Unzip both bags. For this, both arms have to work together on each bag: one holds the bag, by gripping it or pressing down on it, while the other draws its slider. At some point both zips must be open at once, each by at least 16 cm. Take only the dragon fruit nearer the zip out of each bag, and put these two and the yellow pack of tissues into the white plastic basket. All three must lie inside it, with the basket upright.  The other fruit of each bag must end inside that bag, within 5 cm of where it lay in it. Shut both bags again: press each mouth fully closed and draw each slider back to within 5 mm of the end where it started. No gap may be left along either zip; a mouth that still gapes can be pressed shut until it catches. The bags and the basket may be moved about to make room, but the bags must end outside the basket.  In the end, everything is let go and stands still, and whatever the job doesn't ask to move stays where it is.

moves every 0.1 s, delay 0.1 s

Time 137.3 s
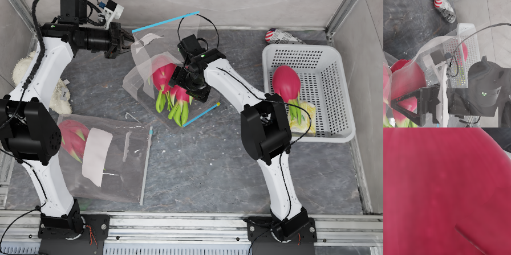C568 R496719369471594516588533466086 L467672382589540521544413480002

R501504499498500500492 L500504499
R501504499498500500495 L500504499
R501504499498500500506 L500504499
R501504499 L500504499
R501504499 L500504499
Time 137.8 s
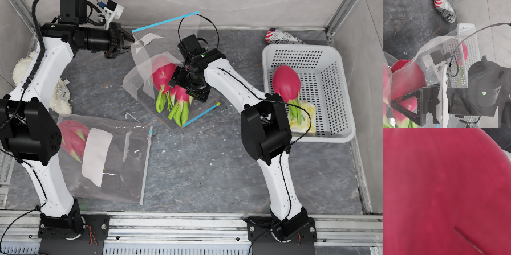C568 R496719369471594516588533467085 L467672382589540521544413480002

R501504499 L500504499
R501504499 L500504499
R501504499 L500504499
R501504499 L500504499
R500503499 L500504499
R500503499 L500505499
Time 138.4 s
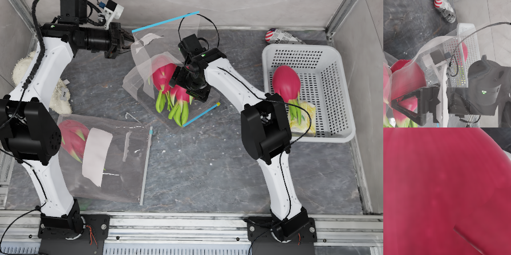C568 R496719369470594516588533466085 L467672382589540521544413480002

R500503499 L500504499
R501503499 L500504499
R503490497 L500504499
R505477495 L500504499
R507464493 L500504499
R509451493 L500504499
R511440494504500501500 L500504499
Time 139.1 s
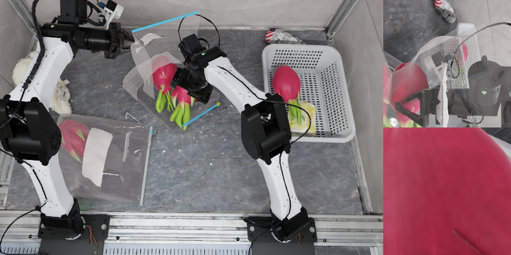C568 R498718366473596510589529465085 L467672382589540521544413479002

R512431494507500503500 L500504499
R510434496508500504500 L500504499
R512428493510500505500 L500504499
R514426491510500505500 L500504499
R515429490509500504500 L500504499
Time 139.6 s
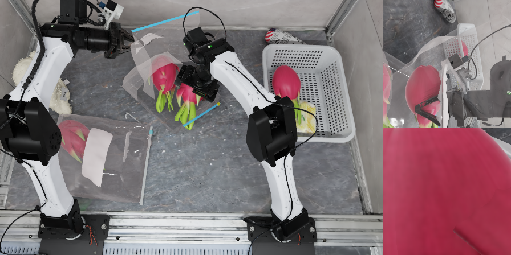C568 R502708362475597507589526463085 L467672382589540521544413480002

R522433490509499504500 L500504499
R529437490508499504500 L500504499
R529441492509499504500 L500504499
R535449495508497502500 L500504499
R538457497508495500500 L500504499
